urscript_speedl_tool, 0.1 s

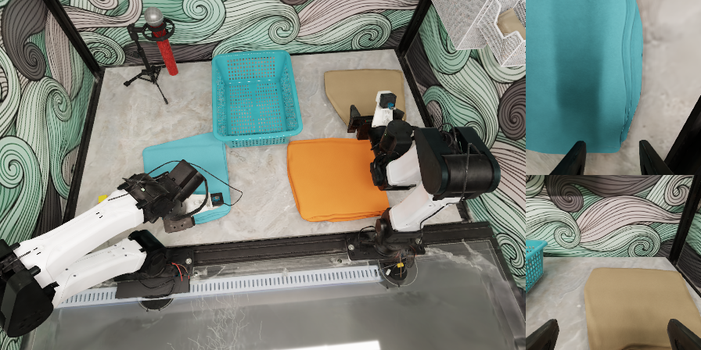R 299 702 579, -6 11 99, 100 -1 7, 90. L -217 777 290, -1 97 24, 24 23 -94, 47. Camera 841, -1 89 46, 100 1 0

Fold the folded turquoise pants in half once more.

speedl(in_tool([0.000, 0.000, 0.000, 0.00, 0.00, 0.00]), a=5) # right
rq_move(0) # right
speedl(in_tool([-0.007, 0.022, 0.007, -0.08, -0.09, 0.06]), a=5) # left
rq_move(126) # left
